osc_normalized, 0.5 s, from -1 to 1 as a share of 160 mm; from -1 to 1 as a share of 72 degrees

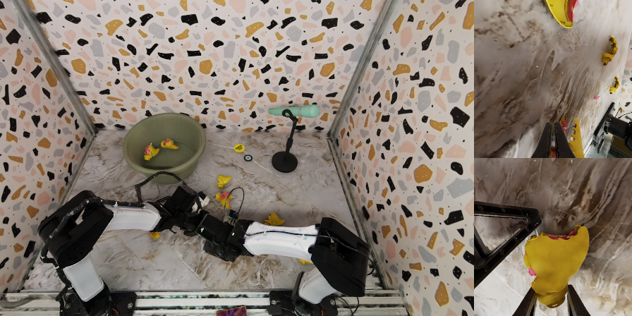R 155 -34 47, 27 28 -92, -27 -89 -35, 31. L 231 -21 28, 6 -71 -70, -9 -70 71, 4. Camera -161 -72 876, 65 -4 -76, -2 -100 3

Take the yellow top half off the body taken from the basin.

[0.001, -0.003, 0.001, 0.000, 0.000, 0.000, 1.00, 0.000, 0.000, 0.000, 0.000, 0.000, 0.000, 1.00]
